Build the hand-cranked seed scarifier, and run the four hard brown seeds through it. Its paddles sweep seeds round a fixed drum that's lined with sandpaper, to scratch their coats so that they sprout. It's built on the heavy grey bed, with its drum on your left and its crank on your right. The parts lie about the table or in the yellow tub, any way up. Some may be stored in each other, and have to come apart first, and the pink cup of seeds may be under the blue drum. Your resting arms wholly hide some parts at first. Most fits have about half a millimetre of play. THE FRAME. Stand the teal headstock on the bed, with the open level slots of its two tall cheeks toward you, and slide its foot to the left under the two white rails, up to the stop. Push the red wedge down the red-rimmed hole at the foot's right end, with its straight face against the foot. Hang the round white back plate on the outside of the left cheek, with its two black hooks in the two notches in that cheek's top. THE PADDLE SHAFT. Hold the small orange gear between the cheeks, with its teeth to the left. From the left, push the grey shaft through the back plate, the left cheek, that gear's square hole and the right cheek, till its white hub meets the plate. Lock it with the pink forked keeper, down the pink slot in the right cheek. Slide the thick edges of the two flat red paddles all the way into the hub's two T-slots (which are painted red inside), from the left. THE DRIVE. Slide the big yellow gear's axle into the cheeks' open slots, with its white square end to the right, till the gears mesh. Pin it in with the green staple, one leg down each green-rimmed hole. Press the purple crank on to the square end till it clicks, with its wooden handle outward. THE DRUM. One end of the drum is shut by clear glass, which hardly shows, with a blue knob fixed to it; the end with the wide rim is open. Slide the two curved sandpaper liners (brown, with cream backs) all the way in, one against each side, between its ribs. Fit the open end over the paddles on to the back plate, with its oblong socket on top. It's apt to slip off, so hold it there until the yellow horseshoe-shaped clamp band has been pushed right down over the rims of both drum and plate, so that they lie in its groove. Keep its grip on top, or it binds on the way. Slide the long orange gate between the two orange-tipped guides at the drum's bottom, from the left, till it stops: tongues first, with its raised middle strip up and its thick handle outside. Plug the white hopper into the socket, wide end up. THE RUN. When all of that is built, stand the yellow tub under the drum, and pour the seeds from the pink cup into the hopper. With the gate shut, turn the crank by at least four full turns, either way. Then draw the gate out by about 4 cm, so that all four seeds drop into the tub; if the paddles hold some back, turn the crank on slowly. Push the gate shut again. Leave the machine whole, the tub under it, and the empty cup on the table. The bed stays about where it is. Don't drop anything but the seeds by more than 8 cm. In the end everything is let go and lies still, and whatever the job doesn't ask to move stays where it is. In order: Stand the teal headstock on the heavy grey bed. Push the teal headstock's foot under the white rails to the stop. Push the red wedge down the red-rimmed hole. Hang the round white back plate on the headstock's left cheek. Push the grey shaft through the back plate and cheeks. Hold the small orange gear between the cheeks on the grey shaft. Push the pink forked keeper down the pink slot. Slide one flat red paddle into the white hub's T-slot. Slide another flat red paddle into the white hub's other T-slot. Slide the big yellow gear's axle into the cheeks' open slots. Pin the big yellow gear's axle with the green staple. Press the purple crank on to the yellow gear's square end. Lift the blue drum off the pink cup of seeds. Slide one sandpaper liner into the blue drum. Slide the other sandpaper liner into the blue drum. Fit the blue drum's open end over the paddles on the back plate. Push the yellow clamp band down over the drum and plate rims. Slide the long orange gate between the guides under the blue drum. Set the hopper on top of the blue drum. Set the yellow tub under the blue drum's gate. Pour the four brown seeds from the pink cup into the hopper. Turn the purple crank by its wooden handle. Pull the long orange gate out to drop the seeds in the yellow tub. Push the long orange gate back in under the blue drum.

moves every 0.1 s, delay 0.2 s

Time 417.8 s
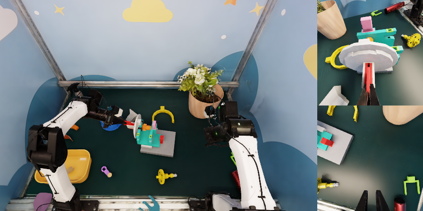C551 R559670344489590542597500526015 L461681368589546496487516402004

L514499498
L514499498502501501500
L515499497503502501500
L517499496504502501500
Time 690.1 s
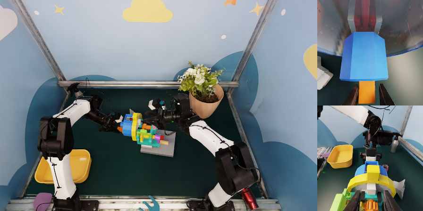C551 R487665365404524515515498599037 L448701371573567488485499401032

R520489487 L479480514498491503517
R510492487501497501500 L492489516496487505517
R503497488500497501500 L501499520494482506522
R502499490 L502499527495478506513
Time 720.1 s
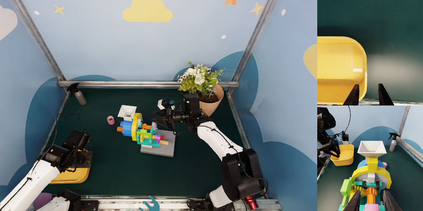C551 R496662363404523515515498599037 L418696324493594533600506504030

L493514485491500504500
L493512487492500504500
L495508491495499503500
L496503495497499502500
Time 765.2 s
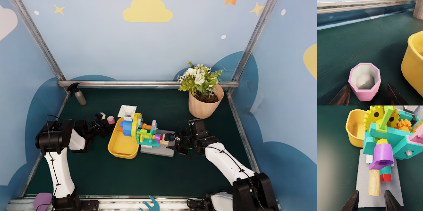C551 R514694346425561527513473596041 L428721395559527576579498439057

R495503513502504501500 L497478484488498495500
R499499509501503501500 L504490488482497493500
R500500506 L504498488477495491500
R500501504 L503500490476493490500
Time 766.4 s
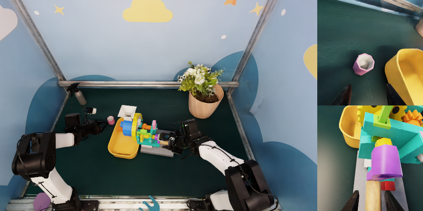C551 R509700349426561527514475596041 L423710386553549570585462463053

R500499501 L502489489477491492500
L502488489477491492500
R500498501 L502488489477491491500
L502488488477491491500
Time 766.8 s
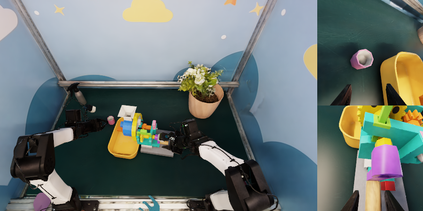C551 R509700349426561527514475596041 L423708384551560561583447482053

R500498501 L503488487477491491500
L503489486477491491500
L504490486476491491500
L504492485476491491500
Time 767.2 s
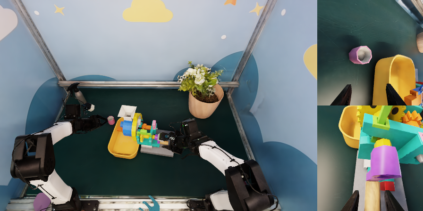C551 R508700350426561527514474596041 L424705384552567553579439500053

L504494485475491491500
L503497483474491491500
L503498483473491491500
L503496483473491490500
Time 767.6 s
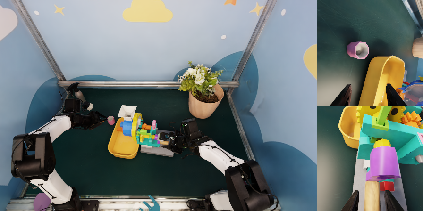C551 R508700350426561527514474596041 L424701383553572545573435518053

L503494483473491490500
L506495482474492489500
L510495481475493489500
L512496480476493489494
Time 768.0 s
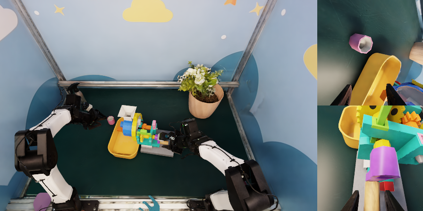C551 R508700350426561527514474596041 L425700382554576536568436536053

L512496481477493489494
L513496482478494490500
L513495484478494490500
L513495484479494490500
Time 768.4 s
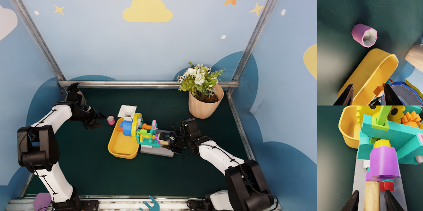C551 R508700350426561527514474596041 L426699380557578525559439554047

L513495484479494490500
L513494483479493490500
L513494484478493490500
L513494484478493490495
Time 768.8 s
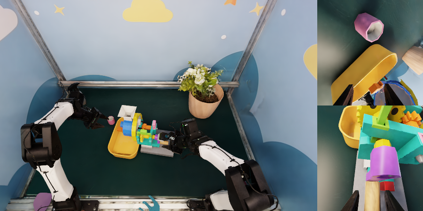C551 R508700350426561527514475596041 L429700379561577517552445566047

L513493484478493490495
L514493483478493490495
L514493483478493490500
L514492484478493490500
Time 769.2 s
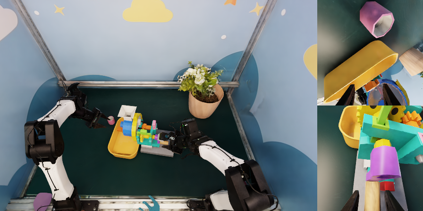C551 R508700350426561527514475596041 L431700378565575510544453576042

L513492484478493490500
L513492484477493490500
L513491484477493490500
L513491484477493490500
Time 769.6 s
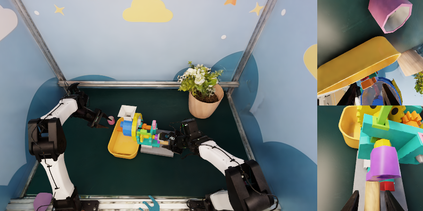C551 R508700350426561527514475596041 L434700377569572503536462585041

L513490483477493489500
L513490483477493489500
L513489484476492490500
L514489484476492490500
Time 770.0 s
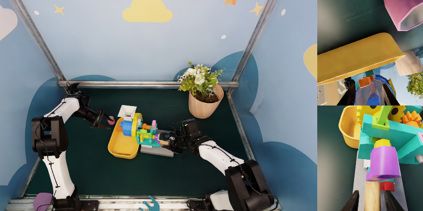C551 R508700350426561527514475596041 L437700376574568497529473592041

L514488485476492490500
L513488485477493490500
L511489486478493490500
L509489486482495492500
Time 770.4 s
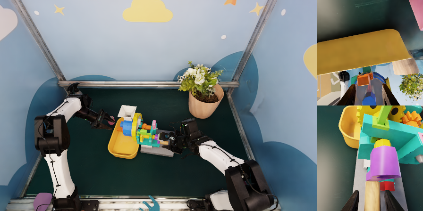C551 R508700350426561527514475596041 L439700375578562492522485596041

L507488487485496494500
L505488488488497495500
L505489489489498495500
L504489489490498495500
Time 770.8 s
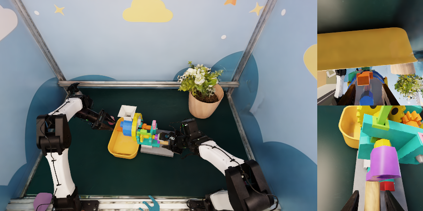C551 R508700350426561527514475596041 L441700374581558490518493598041

L504489490490498496500
L503491490491498497500
L502493492493499498500
L501496493495500498500
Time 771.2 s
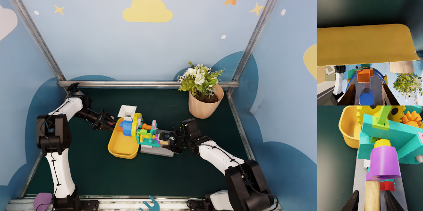C551 R508700350426561527514475596041 L441698374582556489517496599041

L501498495497500499500
L500500497
hold
hold
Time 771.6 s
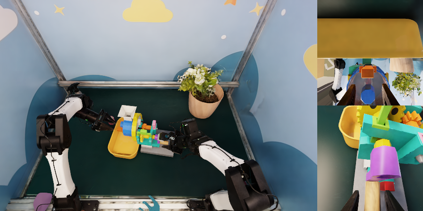C551 R508700350426561527514475596041 L442697372583554486516500599041

hold
R500500500500500500460
R500500500500500500460
R500500500500500500480
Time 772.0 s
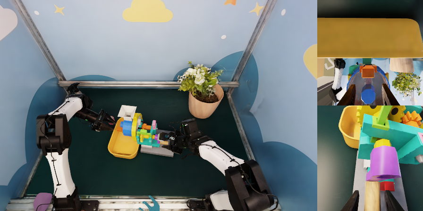C551 R508700350426561527514475596031 L442697372583554486516501599041

R500500500500500500481
R500500500500500500481
hold
hold
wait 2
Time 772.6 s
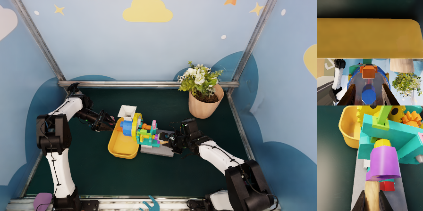C551 R508700350426561527514475596020 L442697372583554486516501599041

hold
R498498489
R496495477
R495487470
R494479469
R496471479
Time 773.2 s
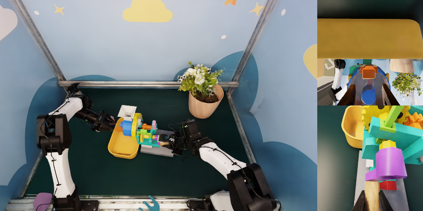C551 R508699346426562527513474596020 L442697372583554486516501599041

R497468488
R499466500497502500490
R501467509497502500490
R503471519
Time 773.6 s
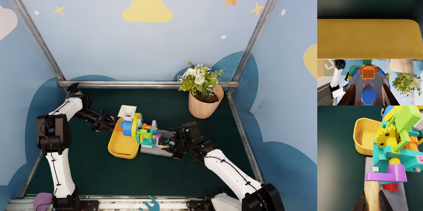C551 R507689340426561528513472595020 L442697372583554486516501599041

R503478525
R503491529497498500490
R502498530497497501490
R502508530498497502490
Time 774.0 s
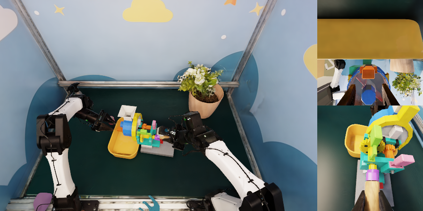C551 R509679347428562531517472595020 L442697372583554486516501599041

R502515530499497502490
R501524525500497502490
R500531521501497502490
R497536510502497502490
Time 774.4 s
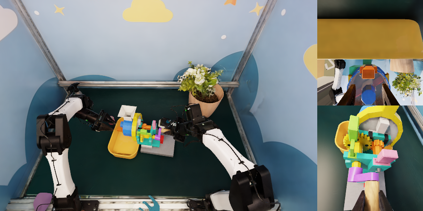C551 R510680355428563528516475596020 L442697372583554486516501599041

R496540501502498502490
R496531498
R495526492
R496523488
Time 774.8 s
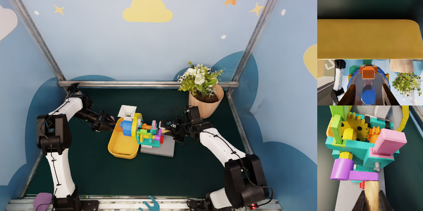C551 R510689360427562528515474595020 L442697372583554486516501599041

R495524484
R495518485
R496510487
R497506489
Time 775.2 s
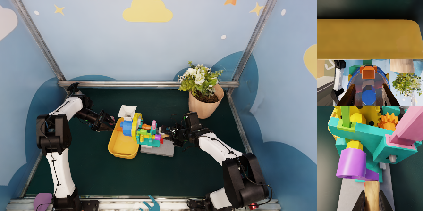C551 R510697357427562528514474596020 L442697372583554486516501599041

R497506487
R496506487
R496506487
R496505487
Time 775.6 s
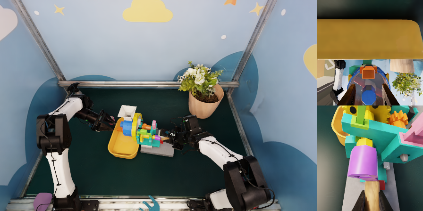C551 R510698354426562528514473595020 L442697372583554486516501599041

R496505488
R497504491
R497503495
R498503497
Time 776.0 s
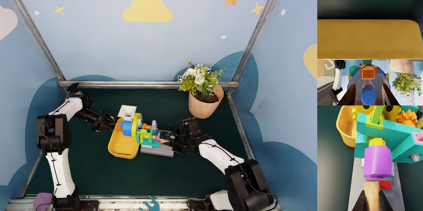C551 R509699351427562528514474595020 L442697372583554486516501599041

R498502497
R498503497
R498502497
R498502497
